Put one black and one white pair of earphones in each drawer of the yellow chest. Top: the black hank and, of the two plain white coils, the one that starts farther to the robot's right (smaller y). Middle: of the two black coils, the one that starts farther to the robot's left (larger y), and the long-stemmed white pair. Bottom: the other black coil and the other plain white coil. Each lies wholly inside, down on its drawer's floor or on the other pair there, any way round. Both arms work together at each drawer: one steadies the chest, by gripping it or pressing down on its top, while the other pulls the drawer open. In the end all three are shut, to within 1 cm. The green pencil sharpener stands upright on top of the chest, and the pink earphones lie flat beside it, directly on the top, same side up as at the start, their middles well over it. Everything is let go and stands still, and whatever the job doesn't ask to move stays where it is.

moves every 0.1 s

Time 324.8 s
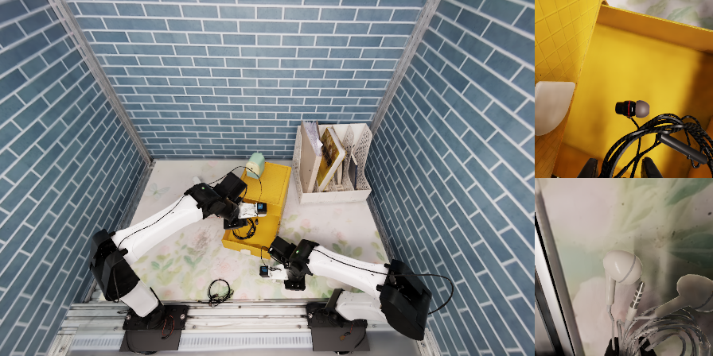C550 R521715306494600498507502600014 L479680349537590524506523403029

L507516509505499499490
L503524508504499499490
L503533506503499499490
L504536507504499498490
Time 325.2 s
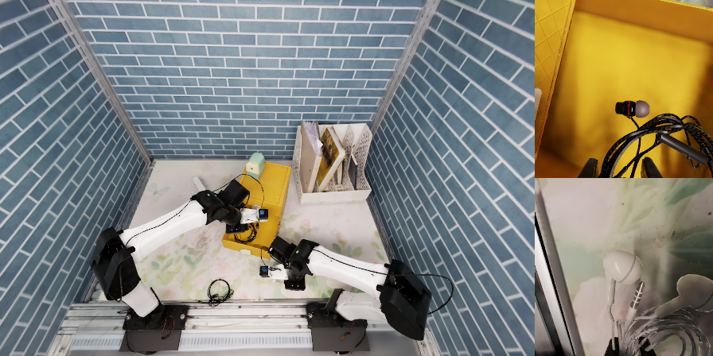C550 R521715306494600498507502600014 L479689349536590524505524403029

L506531508504499497490
L507525509504499497490
L508512510505499496490
L507504509504499496490
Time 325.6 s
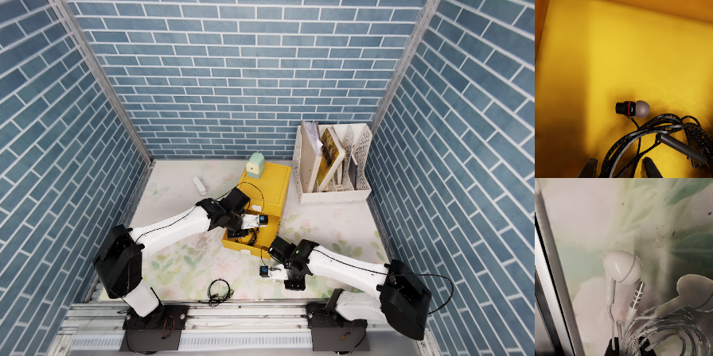C550 R521715306494600498507502600014 L479697349536590525506524403029

L505500507503499497517
L504499506503499498517
L503500504502499499515
L502501503
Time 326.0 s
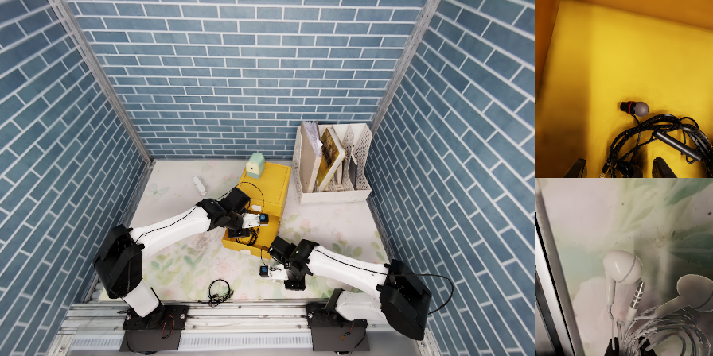C550 R521715306494600498507502600014 L480697351538589527506527404044

L501501503
L500502501
L499491500
L499480500
